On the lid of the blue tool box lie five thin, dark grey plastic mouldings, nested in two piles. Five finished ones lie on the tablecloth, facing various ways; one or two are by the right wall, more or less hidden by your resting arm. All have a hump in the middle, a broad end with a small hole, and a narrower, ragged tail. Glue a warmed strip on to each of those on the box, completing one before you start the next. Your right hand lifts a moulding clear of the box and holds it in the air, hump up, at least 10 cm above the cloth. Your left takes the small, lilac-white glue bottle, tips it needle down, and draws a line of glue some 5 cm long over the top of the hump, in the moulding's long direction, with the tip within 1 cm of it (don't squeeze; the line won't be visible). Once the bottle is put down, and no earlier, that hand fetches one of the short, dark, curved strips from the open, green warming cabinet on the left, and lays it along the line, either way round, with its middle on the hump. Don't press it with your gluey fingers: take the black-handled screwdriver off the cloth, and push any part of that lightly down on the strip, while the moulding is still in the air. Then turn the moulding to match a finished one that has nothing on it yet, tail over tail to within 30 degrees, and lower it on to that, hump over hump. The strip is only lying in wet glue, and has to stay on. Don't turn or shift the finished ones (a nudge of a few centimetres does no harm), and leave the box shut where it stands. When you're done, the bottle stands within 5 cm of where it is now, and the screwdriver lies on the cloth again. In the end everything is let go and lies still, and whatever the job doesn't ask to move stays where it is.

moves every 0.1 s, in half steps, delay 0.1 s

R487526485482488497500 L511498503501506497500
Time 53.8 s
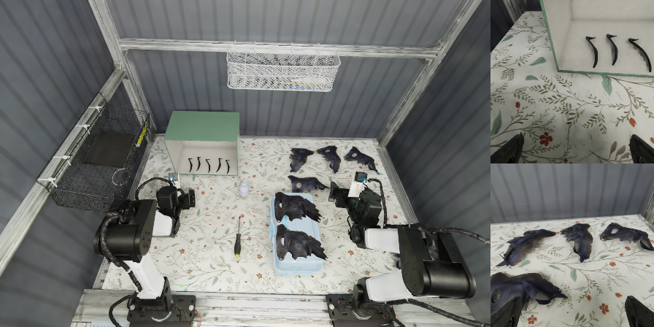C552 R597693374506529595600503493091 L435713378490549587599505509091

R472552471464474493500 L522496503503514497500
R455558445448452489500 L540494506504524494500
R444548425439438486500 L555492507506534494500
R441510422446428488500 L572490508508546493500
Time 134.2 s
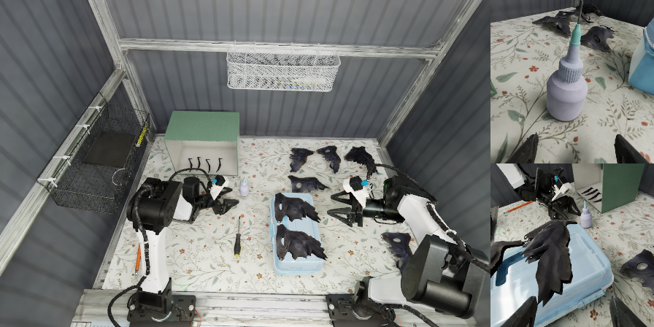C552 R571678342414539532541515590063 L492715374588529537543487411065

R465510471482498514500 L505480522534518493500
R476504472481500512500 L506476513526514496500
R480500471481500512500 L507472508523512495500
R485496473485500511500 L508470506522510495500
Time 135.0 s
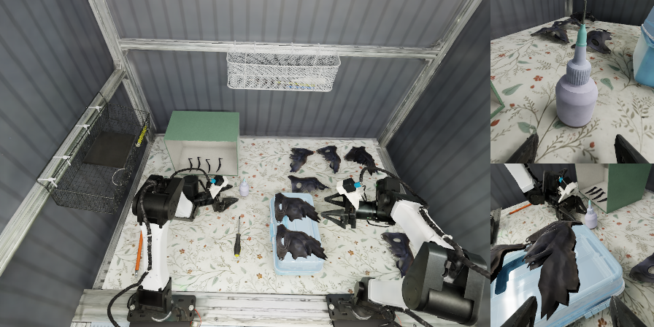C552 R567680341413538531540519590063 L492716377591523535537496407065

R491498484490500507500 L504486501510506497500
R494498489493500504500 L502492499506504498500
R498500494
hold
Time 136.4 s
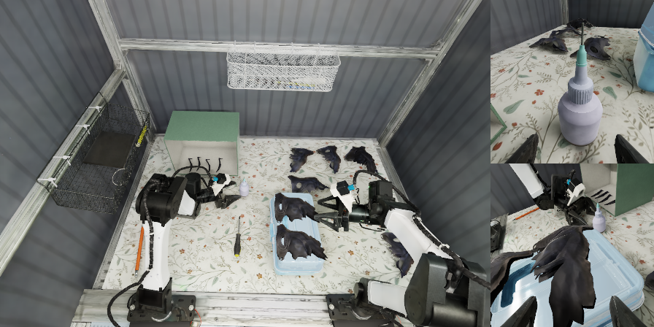C552 R560681339411535529538522590063 L496714380592520533534502406065

R482518516500504494500 L538506513497496499500
R485522507496504495500 L526504510497498499500
R492516509500504494500 L515504508
R500510513502504493500 L510502505
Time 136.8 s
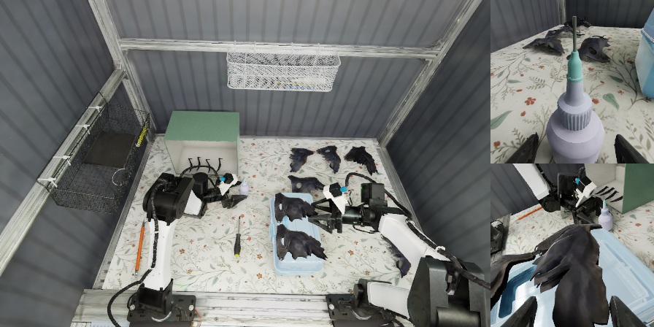C552 R556684338410535527536526589063 L501715381593520532533502405065

R506506517506504492500 L508500504
R506506517506504492500 L507500502
R505506515506504492492 L507500502498496501495
R507506517506504492492 L507500502498496501495
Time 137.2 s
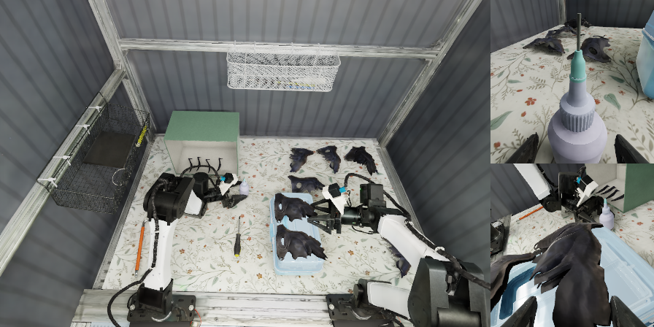C552 R556684338410535527537526589061 L501716381593520532533502406064

R506506513504504492485 L507500502498496501493
R504504511504502494485 L504498501498498501493
R502502508503502497485 L501498502500498500493
R502502506501502497485 L498498501500498500493
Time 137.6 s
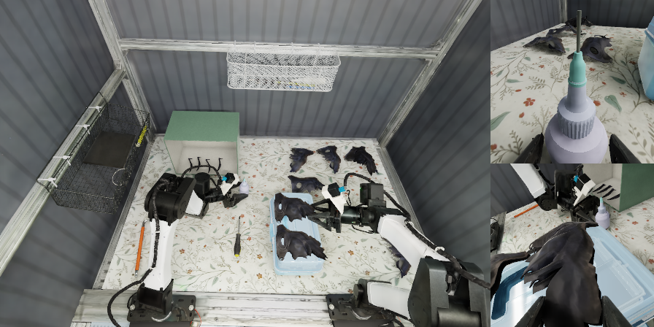C552 R556685340411537528538524589046 L502716381592520533534501406054

R501502504499502498492 L498496501500500500493
R501502502499500498492 L500498500500500500493
R501500502500500500492 L499498498500500500493
L499498498500500500493
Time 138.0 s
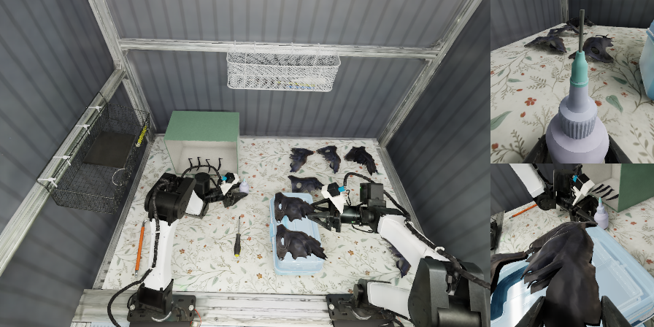C552 R556685340412537529539523589046 L502716382592521534535500406044

L499498498500500500493
L499498498500500500495
L499498498500500500495
R501492497494500500490 L499494496496500501506
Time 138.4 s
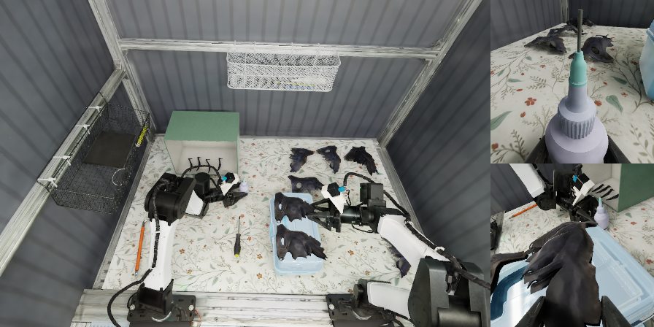C552 R556685340412537529539523589046 L502716382592521534535500406043

R500484494487500500490 L499488496494500502500
R500462500490500501490 L499470496
R499442504494500502490 L499452496
R498440507501498504490 L499442498502500499500
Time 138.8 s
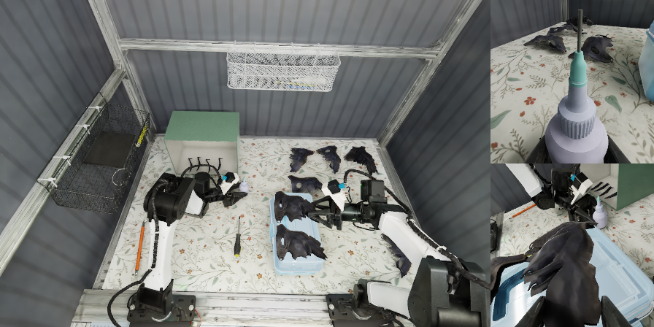C552 R557682341413539529540525588046 L502715381592522534535499406043

R498448507505498503490 L500444500506500498500
R495466497 L499468498
R496478493 L501486496
R495484491 L499492496
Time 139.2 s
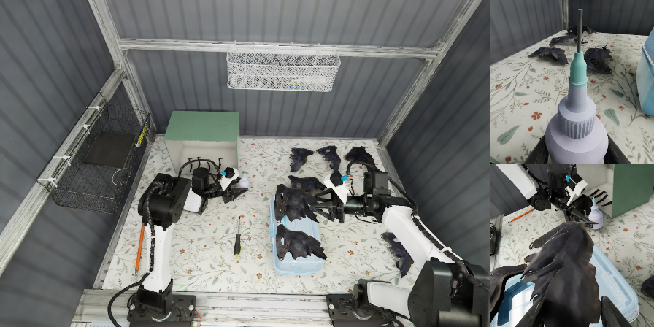C552 R557677344413539530540523589046 L502708382592520534535502406043

R495484491 L499492496
R495482491 L499490496
R496482493 L499490496
R496482493504498505490 L499490498
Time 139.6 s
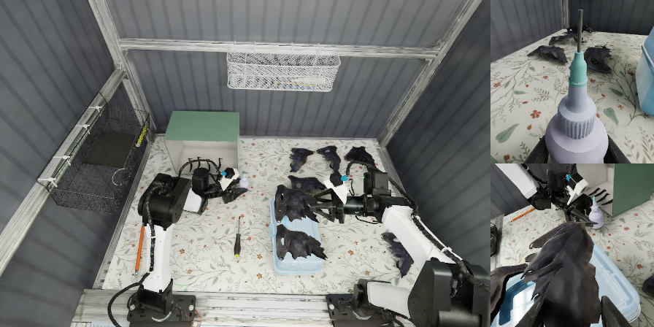C552 R557677343413540529541523588046 L502708382592520534535501406043

R496484495504498505490 L500490500
R496490495 L500494500
R495494497
R497498497
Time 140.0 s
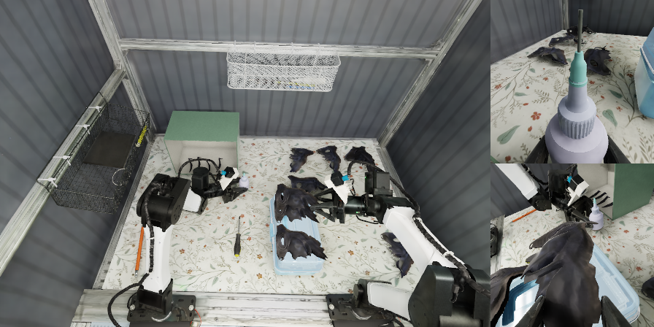C552 R557675343413539530540522589046 L502707382592520534535501406043

hold
hold
hold
hold
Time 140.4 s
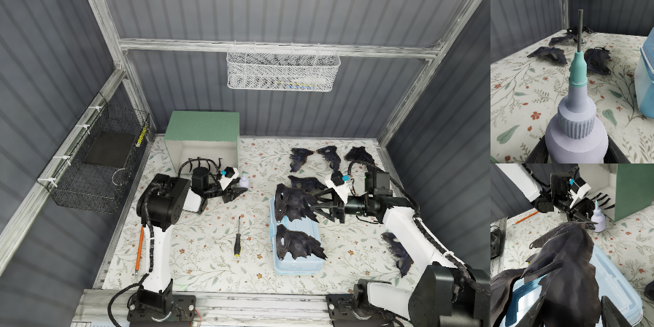C552 R557674343412537529539523589046 L502707382592520534535501406043

hold
hold
R500492494494500500490 L494490502494498500500
R498480488489500499490 L490480503489496497500
R500466500490508489490 L490482503489496497500
